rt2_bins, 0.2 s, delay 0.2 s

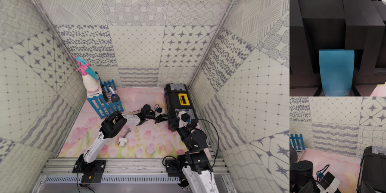R 236 -236 287, 94 34 1, 34 -94 0, 60. L 313 -238 89, -10 -99 -10, -99 10 1, 33. Camera -47 -60 802, 64 -1 -77, 0 -100 0

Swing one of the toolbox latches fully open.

0 128 128 128 128 128 128 92 118 142 128 129 128 148 255
